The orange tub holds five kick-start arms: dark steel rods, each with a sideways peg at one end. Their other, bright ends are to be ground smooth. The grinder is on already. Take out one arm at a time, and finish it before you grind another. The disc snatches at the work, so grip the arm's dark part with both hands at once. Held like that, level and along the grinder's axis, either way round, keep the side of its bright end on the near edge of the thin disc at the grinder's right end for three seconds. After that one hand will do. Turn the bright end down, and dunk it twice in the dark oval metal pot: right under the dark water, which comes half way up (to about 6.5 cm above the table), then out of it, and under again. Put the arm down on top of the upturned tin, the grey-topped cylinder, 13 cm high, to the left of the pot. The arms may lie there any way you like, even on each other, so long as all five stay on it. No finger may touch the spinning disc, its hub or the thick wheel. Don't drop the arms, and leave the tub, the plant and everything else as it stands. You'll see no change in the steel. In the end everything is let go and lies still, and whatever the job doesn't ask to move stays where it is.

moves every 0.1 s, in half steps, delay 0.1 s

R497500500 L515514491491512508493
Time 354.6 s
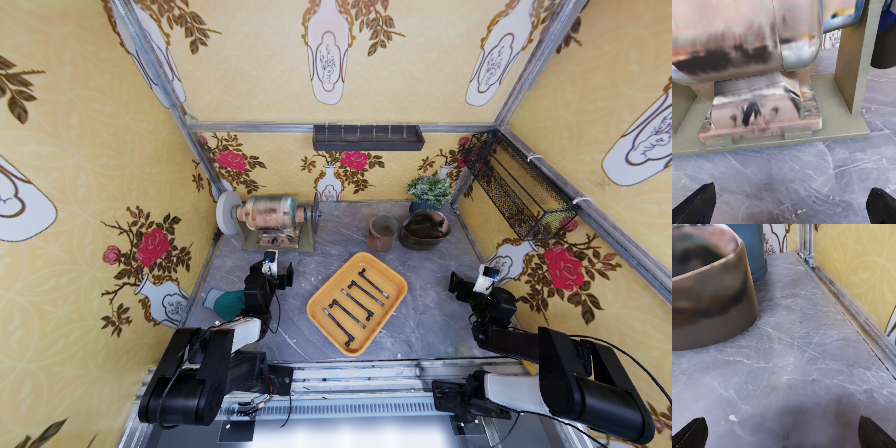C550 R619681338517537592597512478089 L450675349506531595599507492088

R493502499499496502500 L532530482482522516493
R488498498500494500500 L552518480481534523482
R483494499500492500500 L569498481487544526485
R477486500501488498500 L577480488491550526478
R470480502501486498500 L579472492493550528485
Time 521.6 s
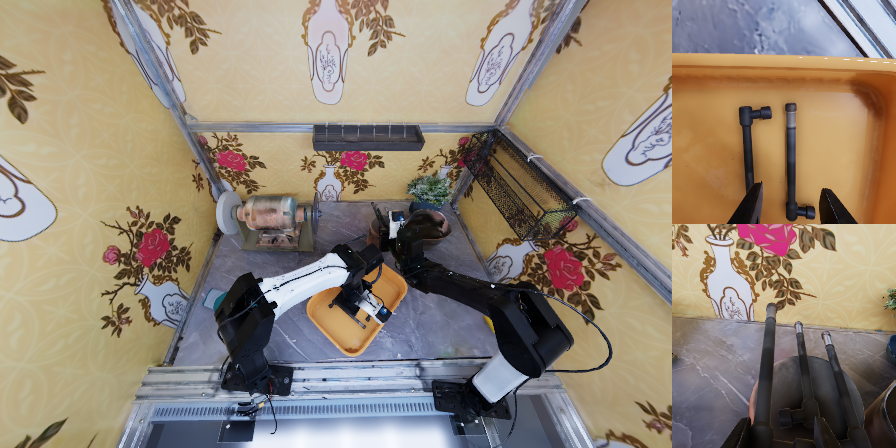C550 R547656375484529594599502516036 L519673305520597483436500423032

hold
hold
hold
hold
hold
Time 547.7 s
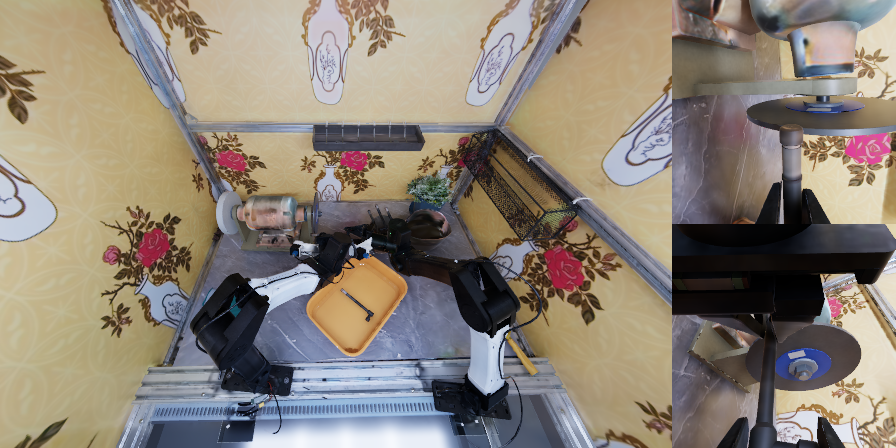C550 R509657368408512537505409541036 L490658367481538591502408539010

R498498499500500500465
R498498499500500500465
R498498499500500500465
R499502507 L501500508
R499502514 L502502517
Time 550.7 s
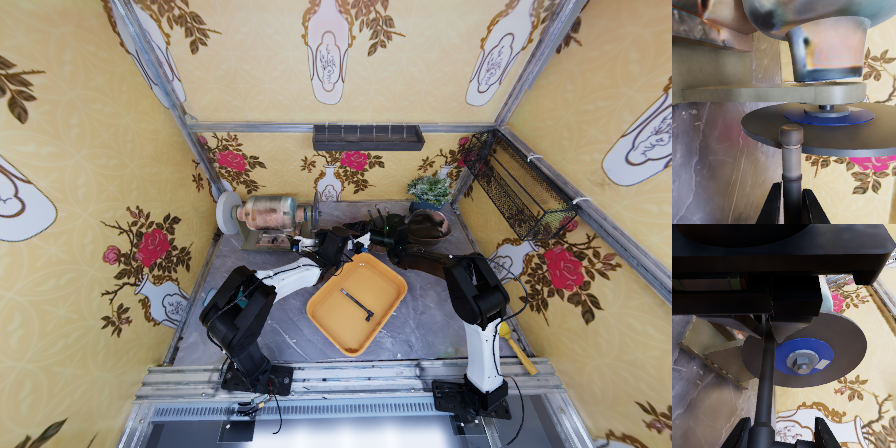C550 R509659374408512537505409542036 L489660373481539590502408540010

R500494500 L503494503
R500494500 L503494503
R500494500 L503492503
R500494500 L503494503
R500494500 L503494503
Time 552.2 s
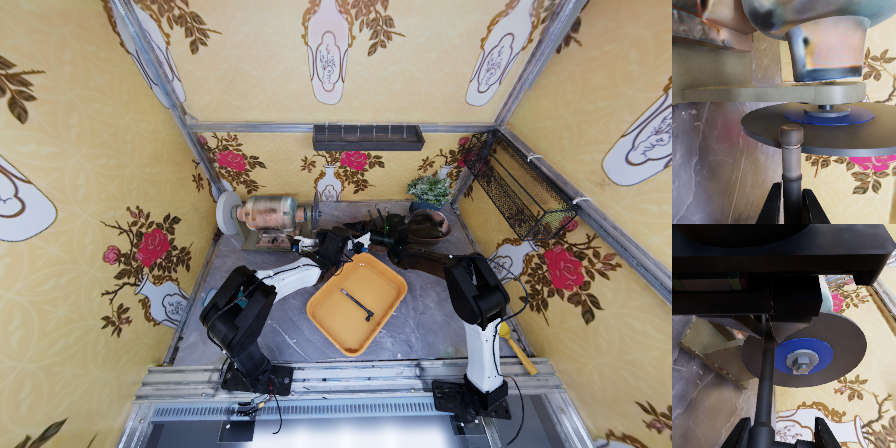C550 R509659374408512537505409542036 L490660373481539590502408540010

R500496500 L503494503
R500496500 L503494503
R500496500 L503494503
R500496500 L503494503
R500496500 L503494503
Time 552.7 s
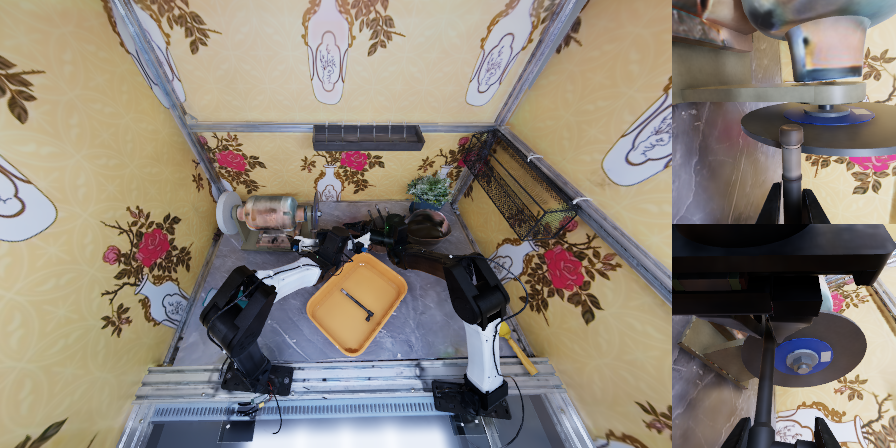C550 R509659374408512537505409542036 L490660373481539590502408540010

R500496500 L503494503
R500496500 L503494503
R500496500 L503494503
R500496500 L503494503
R500496500 L502494501
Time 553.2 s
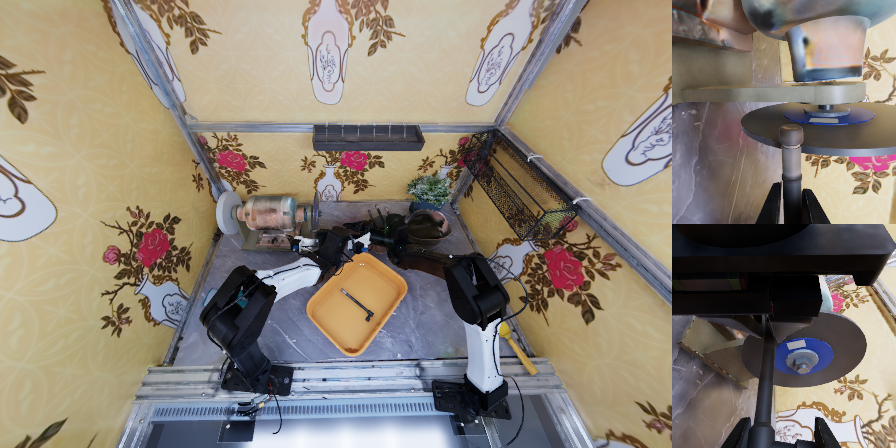C550 R509659374408512537505409542036 L490660373481539590502408540010

R500496500 L502492501
L502494501
R500496500 L502494501
L502494501
L502494501
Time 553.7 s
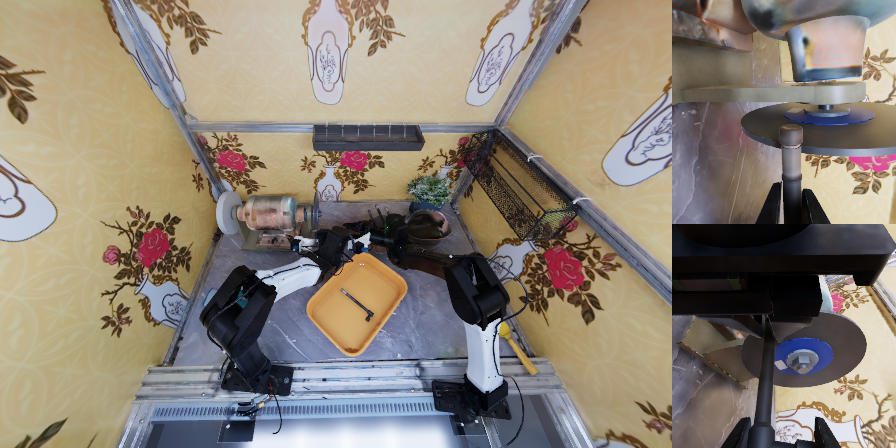C550 R509659374408512537505409542036 L490660373481539590502408540010

L502494501
R500496500 L502494501
L502494501
L502494501
L502494501
L502494501
L502496501
L502496501
L502496501
L502496501
L502496501
L502496501
L502496501
L502496501
L502496501
L502496501
L502496501
L502496501
L502496501
L502496501
L502496501
L502496501
L502496501
L502496501
L502496501
L502496501
L502496501
hold
R500498482 L501496483
R499500463 L501496464
R501500464 L499498466498500499523
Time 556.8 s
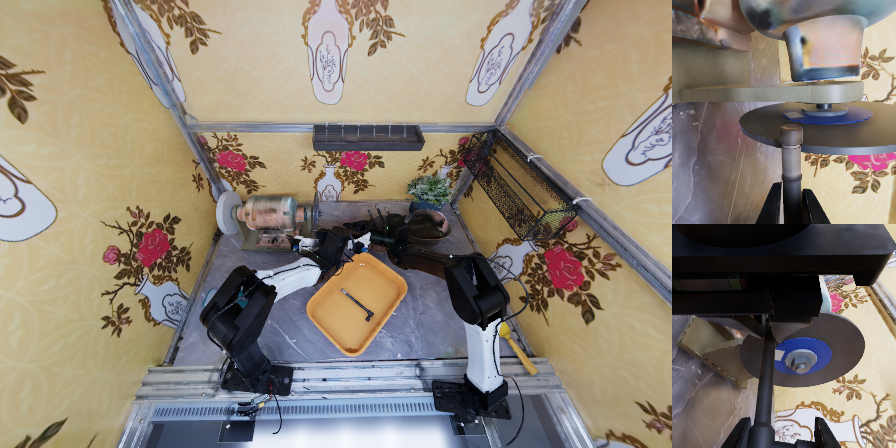C550 R509658373408512538505409541036 L490659373481538591503408539010

R499504476 L491502472498498499523
R494518485 L486516479494496501518
R494544488487498494490 L483530476489496504500
R494558488482498493490 L480536474487496507500
R494558488482498493490 L480538474487496507500
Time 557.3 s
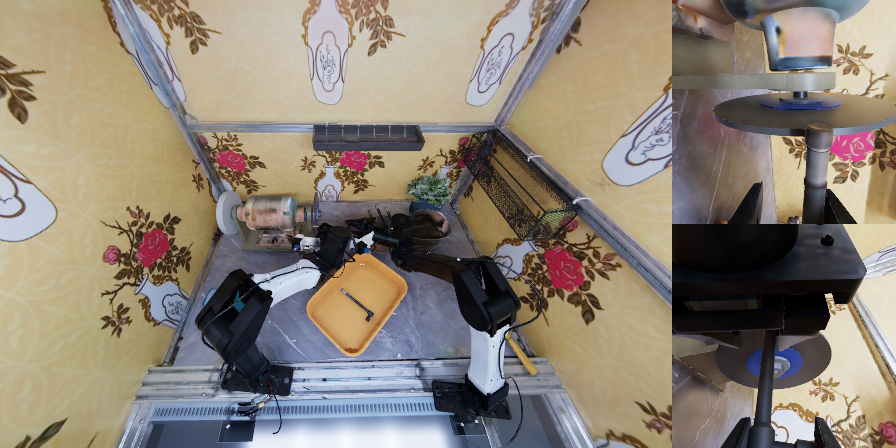C550 R510651371408506539508406534036 L492654373483534593499406534032

R501558486482496493490 L471540456481494510500
R510550488485496493490 L465538441479492514500
R532560490480500486490 L472528420477498515500
R550570492475506480490 L479518408476504517500
R543558494478506482490 L482520426479504516500
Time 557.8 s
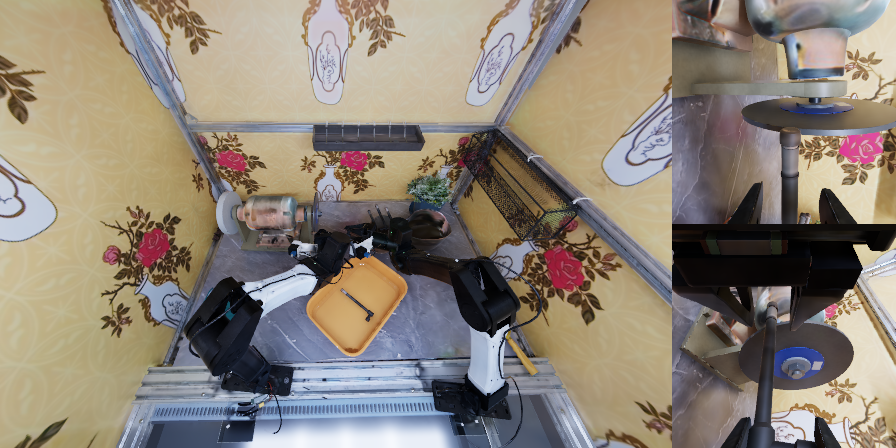C550 R511659368408514537503409541036 L490655363483539591501408540032

R562524491480512476490 L492528437472508521500
R572494484484518469490 L498542442463512527500
R562488484486514473490 L499544450465510523500
R568480483487518469490 L509530454465514521500
R572494481482520465490 L514520454464516519500
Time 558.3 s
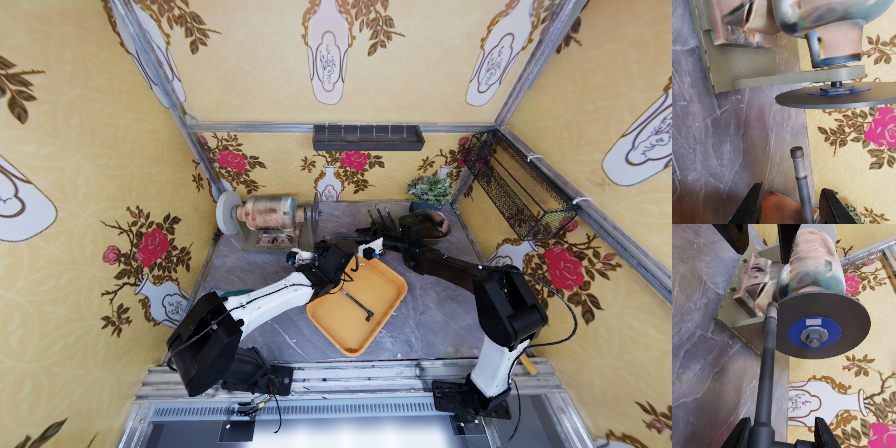C550 R522655366414527544495411545036 L491657354484549586511414551032

R568508483479518465490 L517518457465518518500
R575494481481520464490 L519522454462518518500
R579482482482522462490 L519530448458520520500
R571478486484520466490 L515530453461518520500
R575468484487520466490 L515538450458518523500
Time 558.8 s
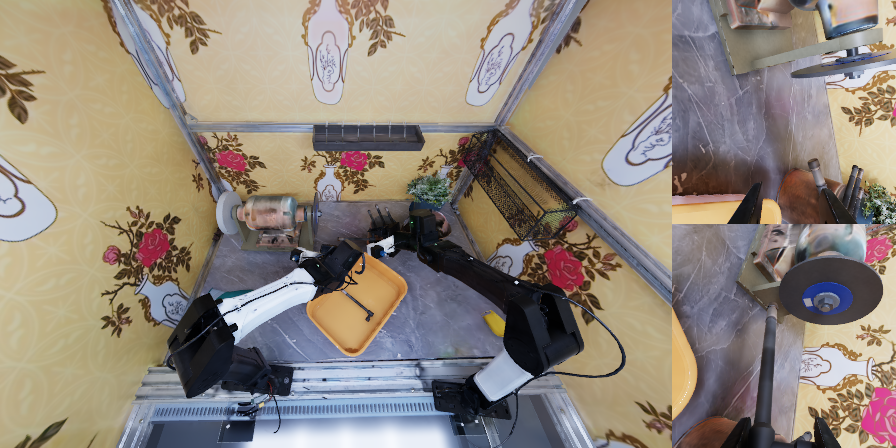C550 R534651362428547551483417553036 L497655348491560579522423560032

R579470479485520462490 L514548447454520525500
R572480478484518466490 L512550450457518524500
R576476476485520465490 L512550448456518526500
R580472475483520463490 L513550443452520528500
R573476477485518467490 L510546449456518526500
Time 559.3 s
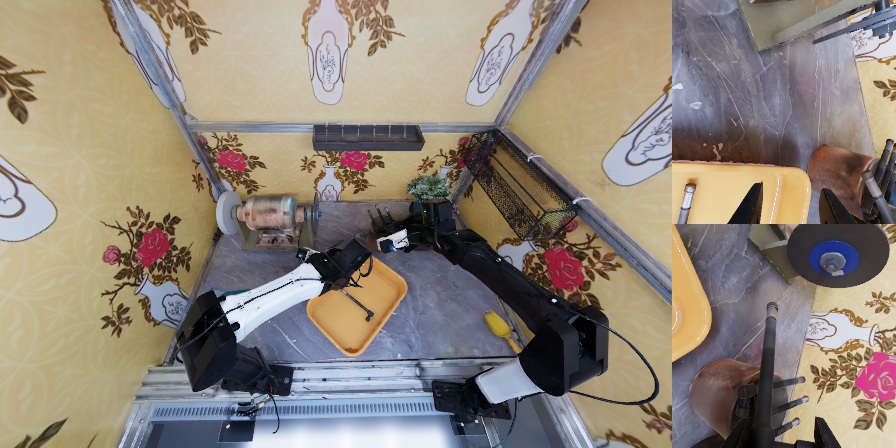C550 R546643360445562557474423558036 L502657342494573568534437570032

R579468482487520466490 L511546445455518527500
R585468484487522461490 L509548438450520529500
R573476487488518467490 L506544445457518527500
R582490497487520466490 L505544443455518527500
R591510505482522462490 L506544438450520529500
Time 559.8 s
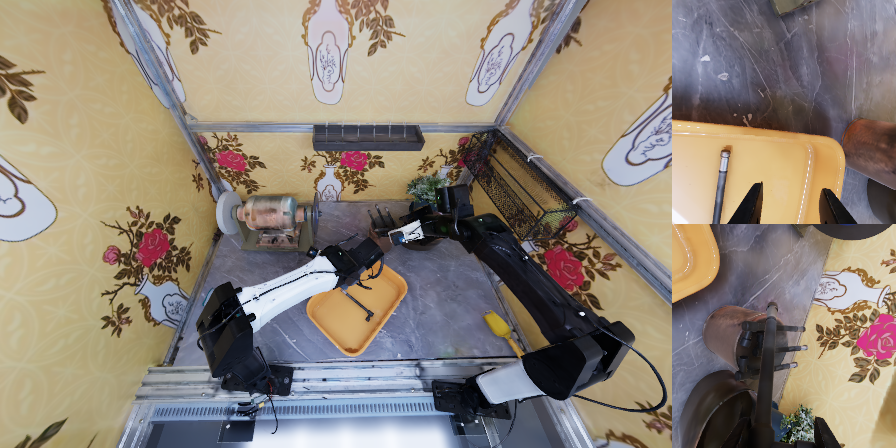C550 R558633360464570562467428562036 L508660336495584555545453576032

R579516507481520466490 L504538447457518527500
R583524516481522464490 L504546444455518527500
R587532517477524461490 L499550440452518531500
R578532515478520467490 L496546448456516529500
R588526515478522464490 L499552450456516529500
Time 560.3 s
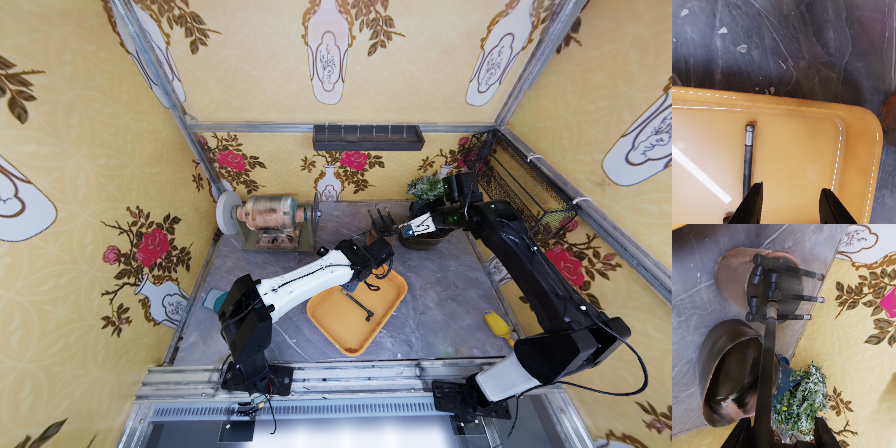C550 R572630364487577563463437569036 L514664331493592539555471578032

R594524514477524461490 L495554452455514530500
R579524510479520465490 L496548458460512527500
R585526512478522464490 L493544461464510525500
R592526513476524460490 L487540461468508523500
R580524513478520467490 L487530469475508521500
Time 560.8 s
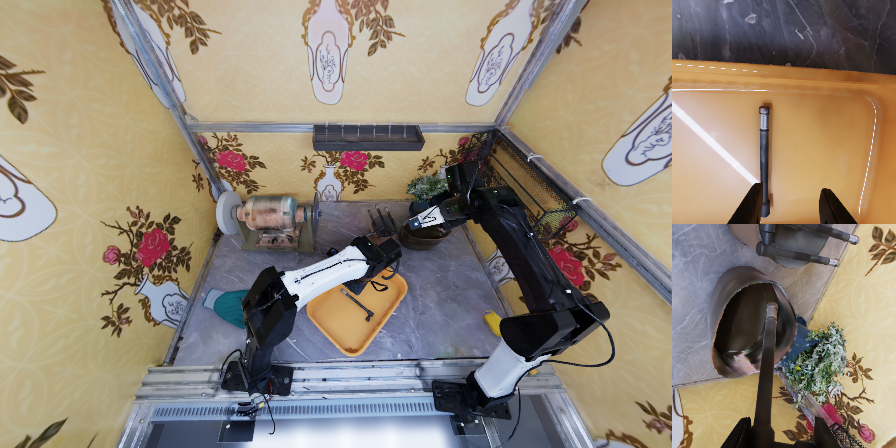C550 R585629369509580560462447576036 L518670329489596526561486578032

R575524525486520470490 L481526469479506519500
R569522535490518474490 L477522471482504519500
R558518542495514478490 L476520473483502517500
R550546540491512482490 L475520474483502517500
R542578534486508486490 L476520475483502517500
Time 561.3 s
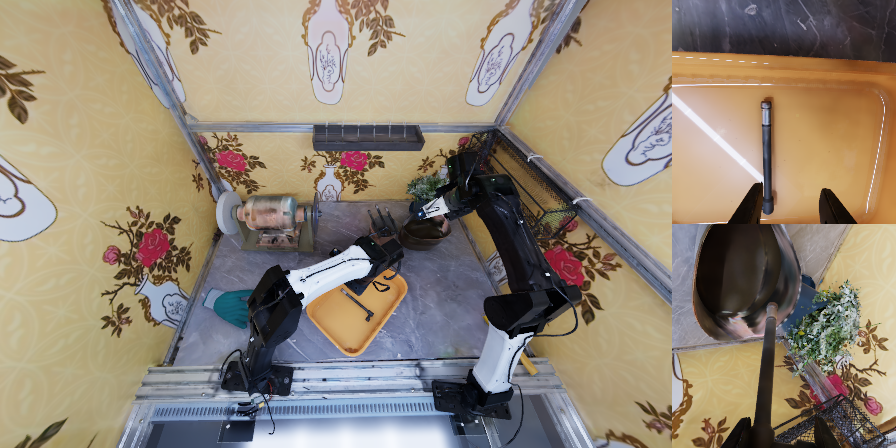C550 R594628376524577559463451579036 L518671328488596523562489577032

R535590533484506487490 L478518477485502516500
R532608534480504489490 L481510482490502512500
R529616534479504491490 L484504487494502508500
R528620533479502491490 L491498492
R525600523482502493490 L494498498
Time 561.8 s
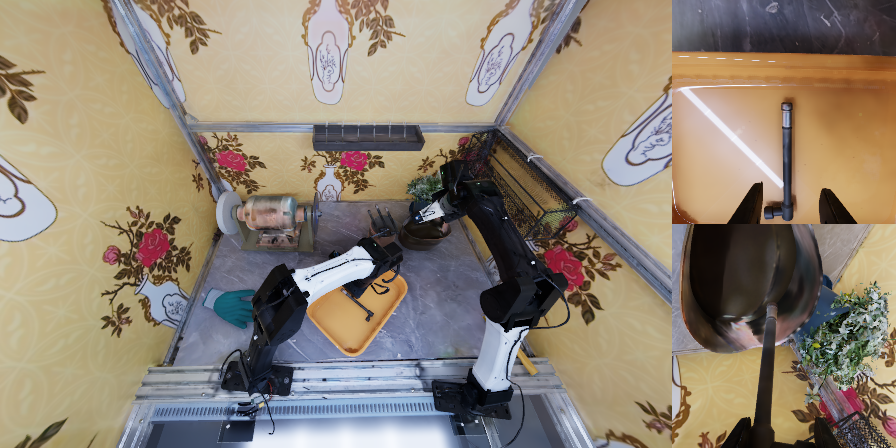C550 R597642382527580554463457582036 L516674325481597518564498577032

R525600520482502493490
R526602519479502494490
R526616519477502494490
R522604510478502495490
R522590502478502495490
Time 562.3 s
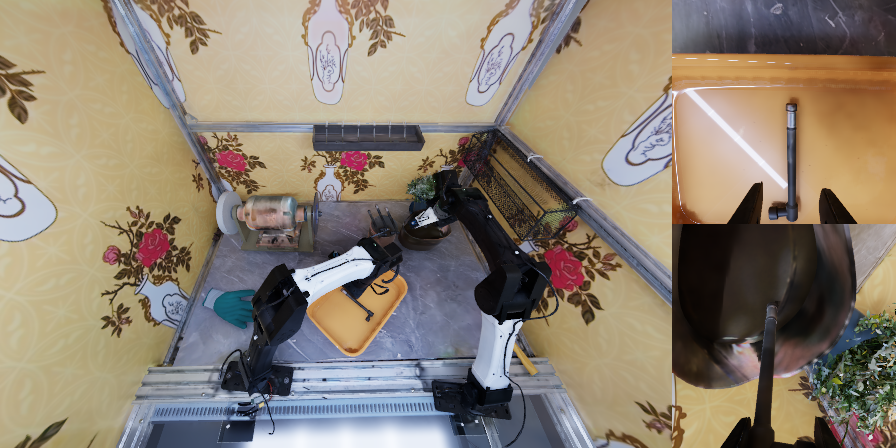C550 R599656387528582549462462585036 L516674325481597517564499577032

R518570497481502495490
R517554498485502496490
R517548495485502496490
R518538468475502495490
R520532444465502495490
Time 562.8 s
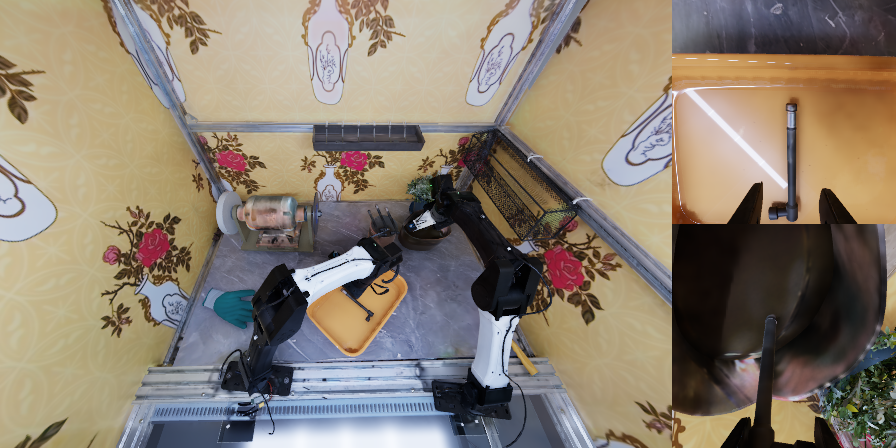C550 R600660387528583548462464585036 L516674325481597517564499577032

R521502440468502495490
R519474448475502495490
R517458460484502497490
R517462463487502497490
R517484463484502497490
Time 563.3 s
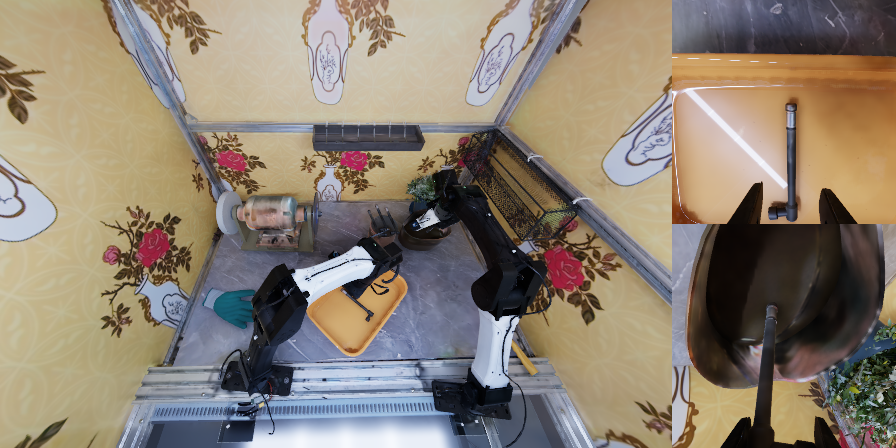C550 R600652383529585545462467586036 L516674325481597517564499577032

R516490467485502496490
R516486474488502496490
R515482479493502497490
R515486481493502497490
R515496481490502497490
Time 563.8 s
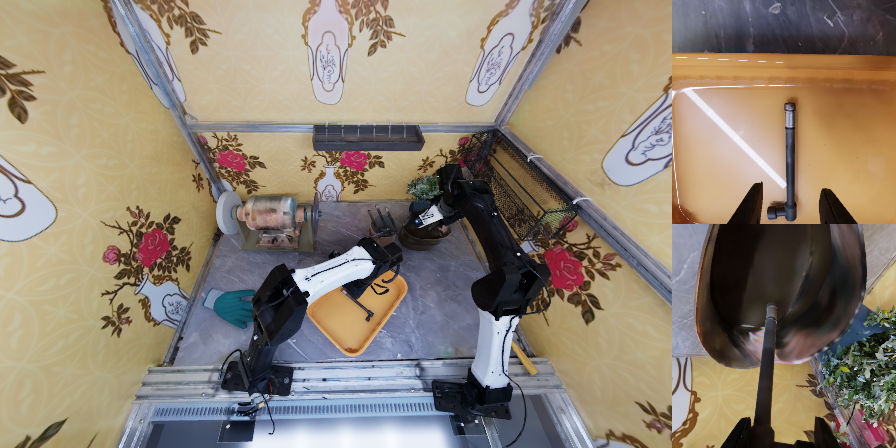C550 R600648382528585545462467586036 L516674325481597517564499577032

R515492481490502497490
R515492484493502497490
R515504484490502497490
R514516483485502496490
R514516483485502496490
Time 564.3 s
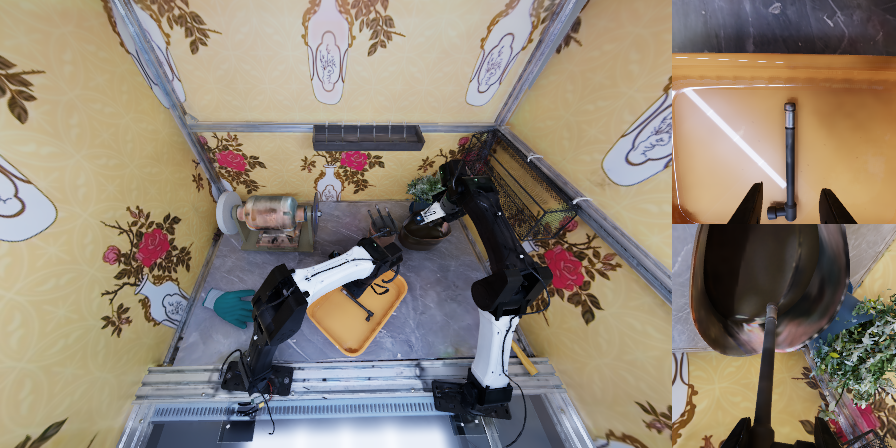C550 R600643382528583547462464585036 L516674325481597517564499577032

R514518486487502497490
R514528486485502496490
R514532486483502496490
R513530487485502496490
R512526492488502496490
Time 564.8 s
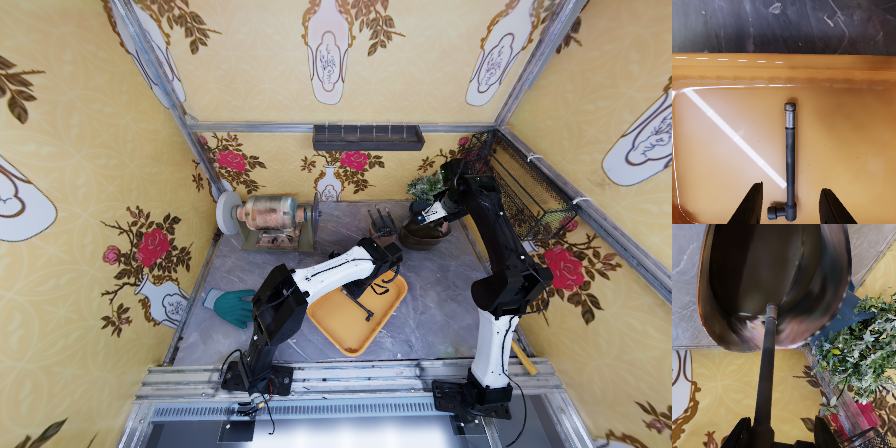C550 R601643381529585545462467587036 L516674325481597517564499577032

R508512493494502498490
R505506497
R501504498
hold
hold
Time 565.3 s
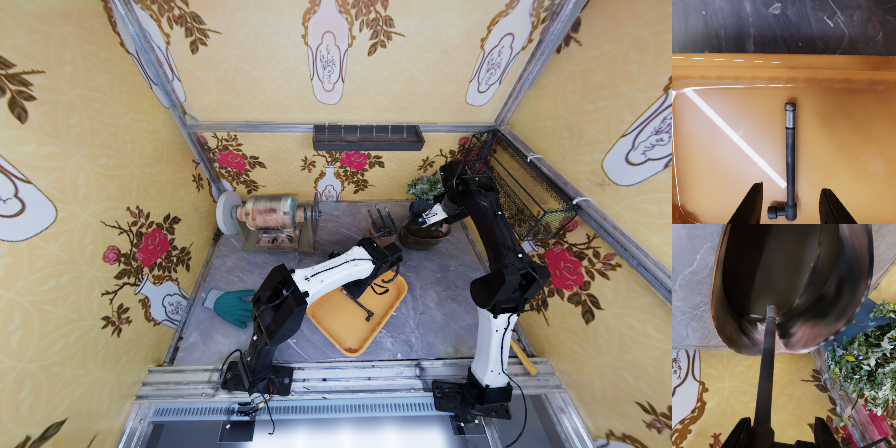C550 R602645380530585543463469588036 L516673325481597517564498577032

hold
hold
hold
hold
hold
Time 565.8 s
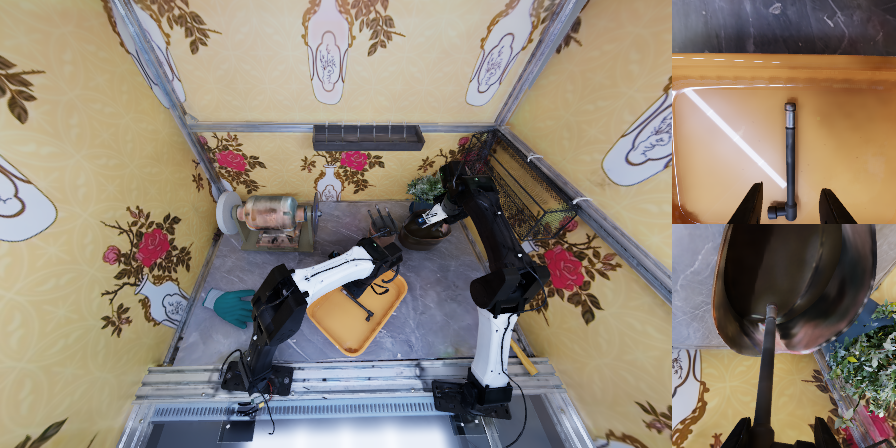C550 R602645380530586542463470588036 L516673325481597517564498577032

hold
hold
hold
hold
hold
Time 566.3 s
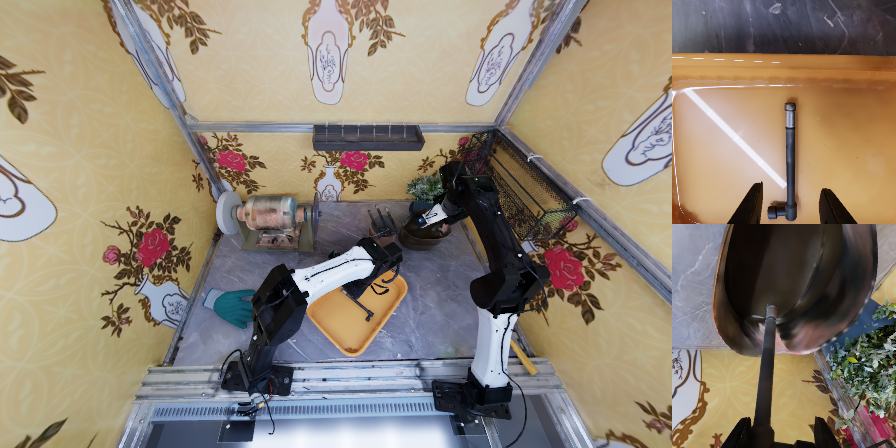C550 R602645380530586542463470588036 L516673325481597517564498577032

hold
hold
hold
hold
hold
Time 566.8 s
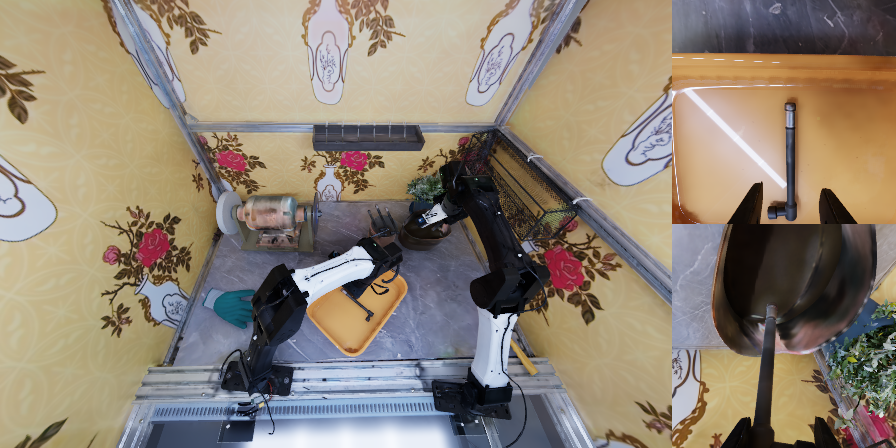C550 R602645380530586542463470588036 L516673325481597517564498577032

hold
hold
hold
hold
hold
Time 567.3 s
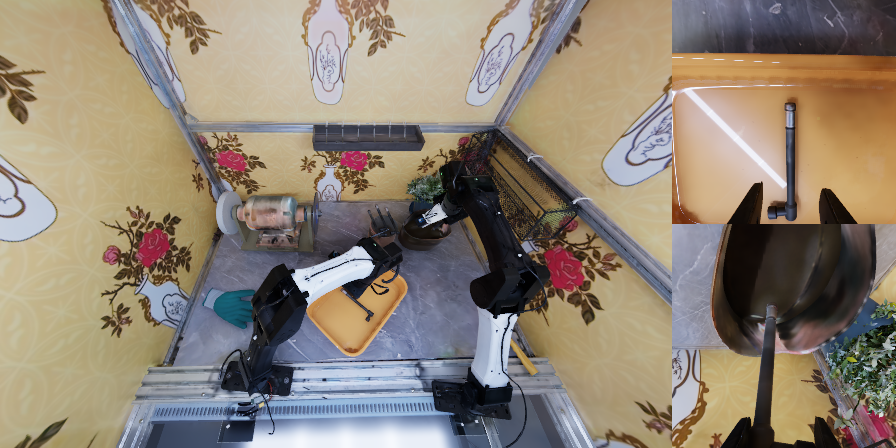C550 R602645380530585542463470588036 L516673325481597517564498577032

hold
hold
hold
hold
hold
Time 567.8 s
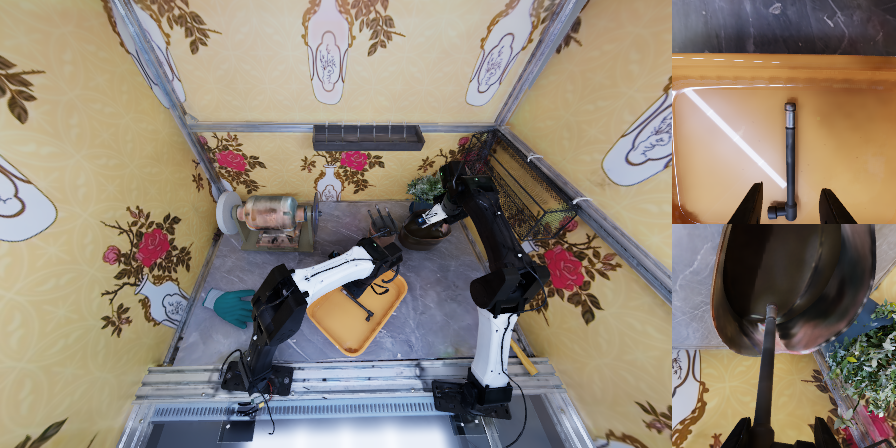C550 R602645380530585542463470588036 L516673325481597517564498577032

hold
hold
hold
hold
hold
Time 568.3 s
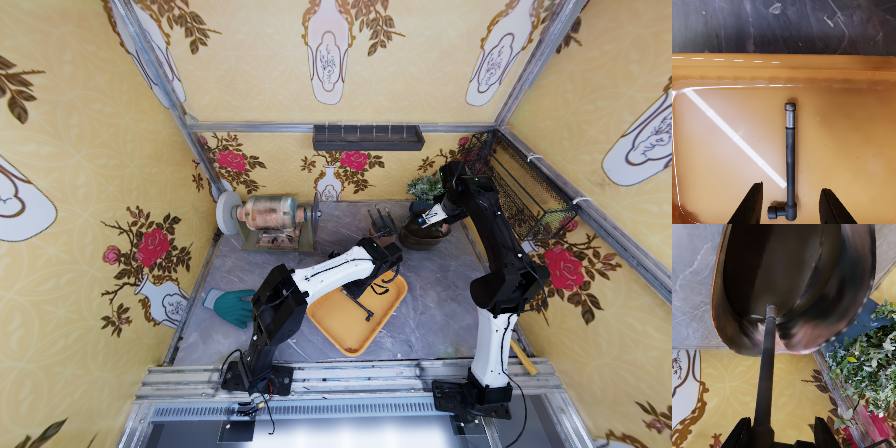C550 R602645380530586542463470588036 L516673325481597517564498577032

hold
R491512526507492501490
R484524551516484503490
R481550549512482502490
R480556538506482502490
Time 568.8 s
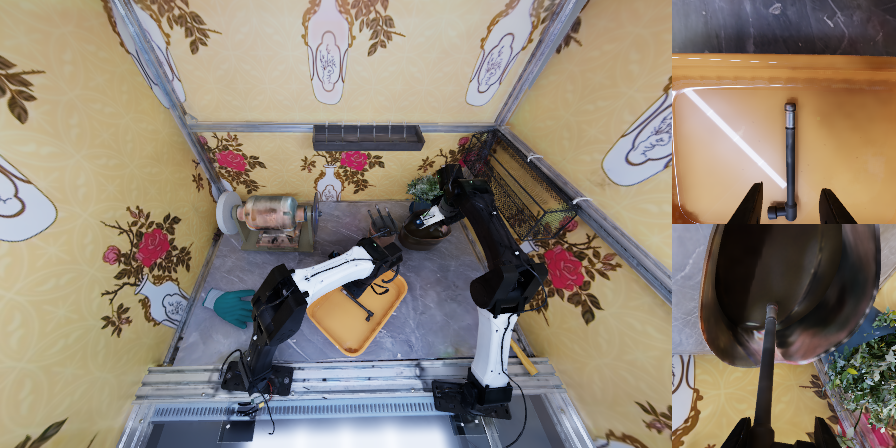C550 R601654383529586543460470587036 L516673325481597518564498577032

R480548528504482501490
R484524523506484502490
R486524517504486501490
R487526513502488501490
R485518509501492506490
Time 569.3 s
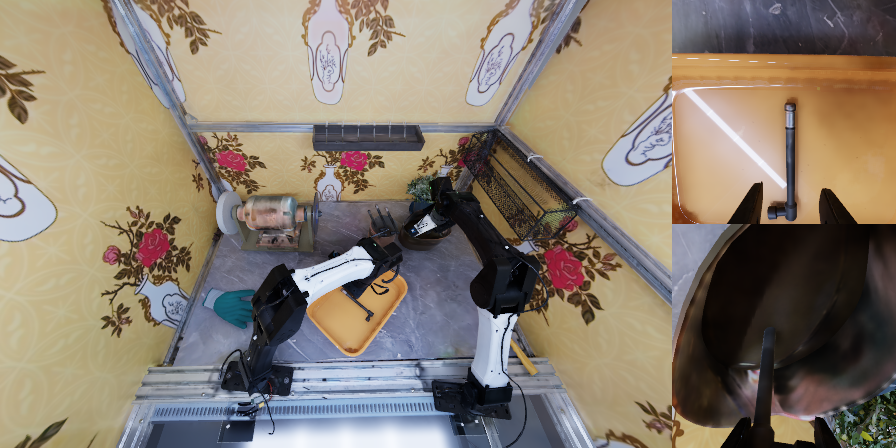C550 R600665385526587542455472585036 L516673325481597518564498577032

R483506505501494508490
R486486499506502518490
R492474491507510526490
R501454480509518536490
R511426473514526543490
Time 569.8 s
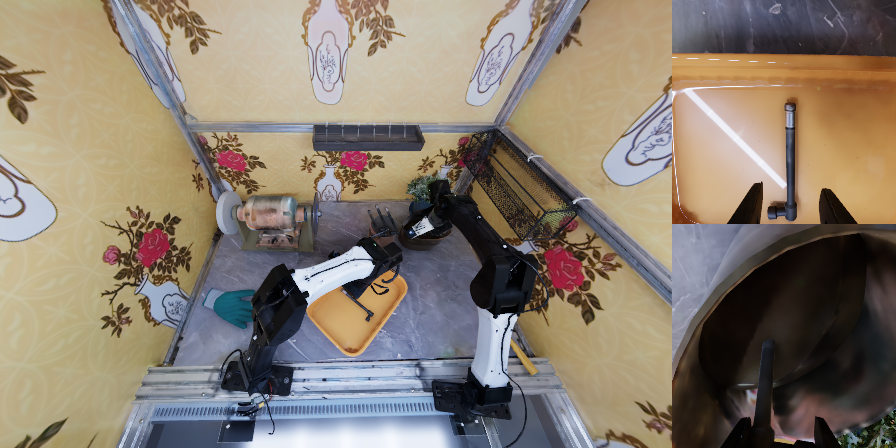C550 R598668385519589541459469586036 L516673325481597518564498577032

R519404464517530545490
R517394460521532548490
R510398456519530549490
R503408456518530551490
R501418454517530552490
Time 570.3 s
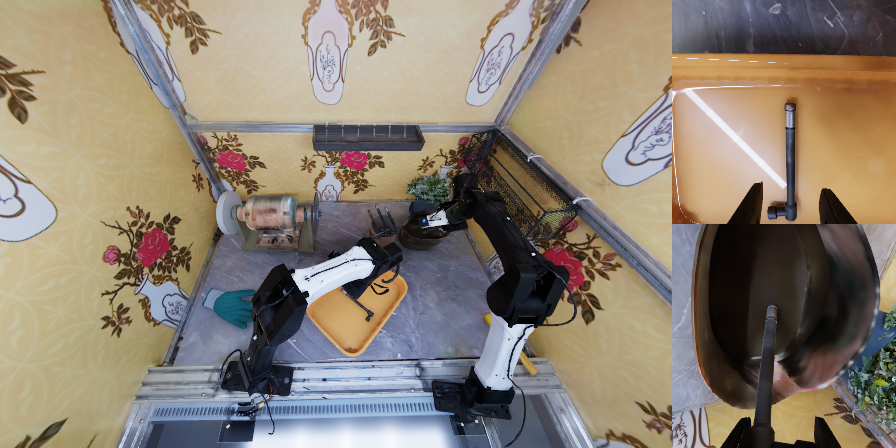C550 R605654380508588547488454588036 L516673325481597518564498577032

R499422453517530552490
R498420455520530552490
R496416461522530552490
R490416471525532551490
R485418483529532550490
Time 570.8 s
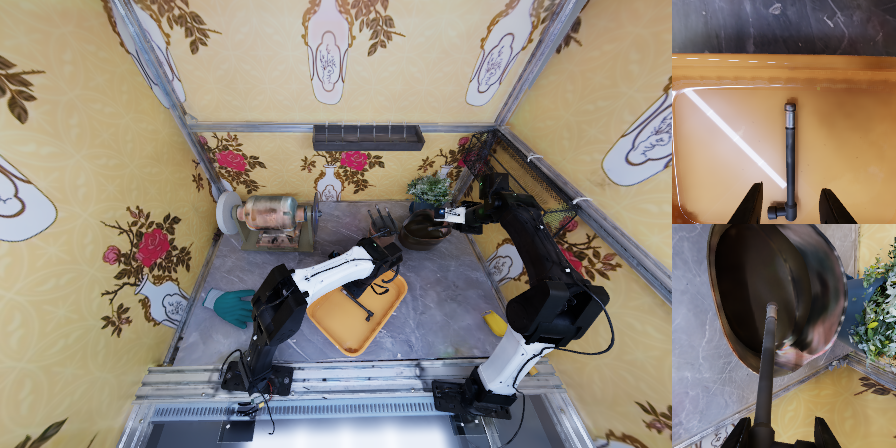C550 R608645371497585553521449583036 L516673325481597518564498577032

R470432496531532551490
R456442503531532551490
R443450513531530554490
R438450516532532552490
R427448520535530552490
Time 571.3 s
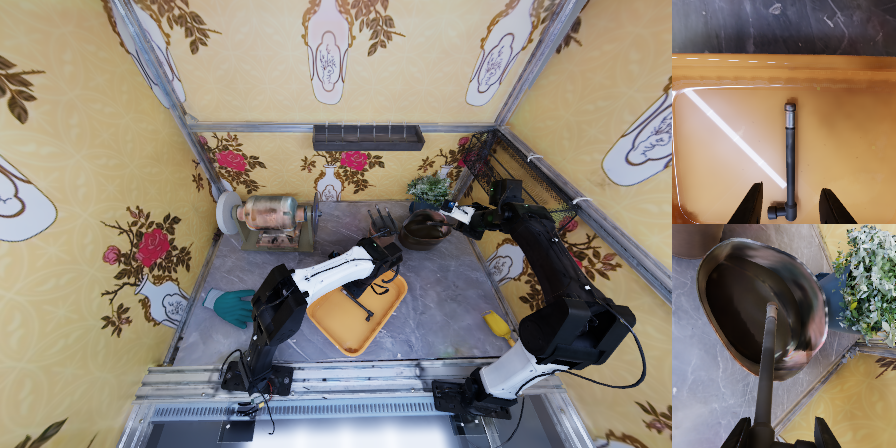C550 R605644368490578561553452570036 L516673325481597518564498577032

R421444524537530553490
R423440528540530553490
R426440530541532554490
R427446533541532554490
R429450537540534553490
